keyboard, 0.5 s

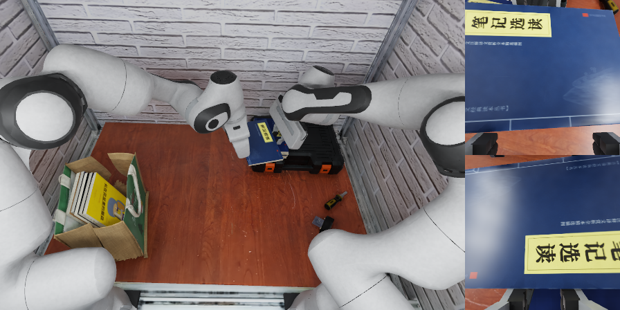R 182 695 655, -35 93 -10, -28 0 96, 26. L 38 678 609, 18 98 6, 25 2 -97, 76. Camera 891, 2 78 63, 100 -3 0

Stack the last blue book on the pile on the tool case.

R> d30 r1 w39 e7 x1 L> d29 f2 w52 e7
